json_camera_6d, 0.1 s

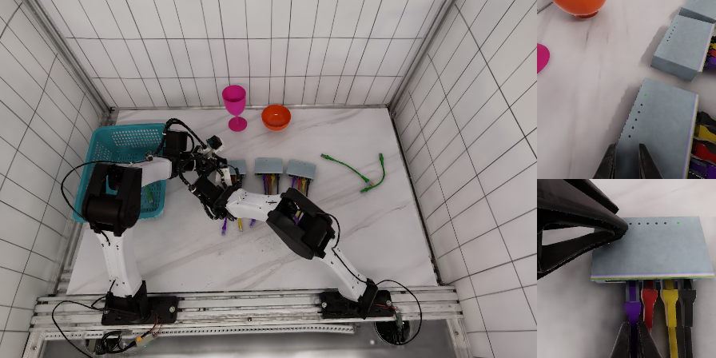R -141 27 1003, -4 -27 96, 100 -6 2, 5. L -168 -59 1031, 71 -4 70, 46 79 -41, 16. Camera 915, 1 -48 -88
{"right": {"position": [-0.141, 0.027, 1.003], "rotation": [-0.055, -0.960, -0.274, 0.998, -0.063, 0.020], "gripper": 0.005}, "left": {"position": [-0.168, -0.059, 1.031], "rotation": [0.536, -0.617, -0.576, 0.459, 0.786, -0.414], "gripper": 0.016}}

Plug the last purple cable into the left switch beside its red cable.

{"right": {"position": [-0.141, 0.025, 1.004], "rotation": [-0.054, -0.960, -0.276, 0.998, -0.062, 0.022], "gripper": 0.000}, "left": {"position": [-0.171, -0.049, 1.039], "rotation": [0.552, -0.638, -0.536, 0.475, 0.770, -0.427], "gripper": 0.016}}
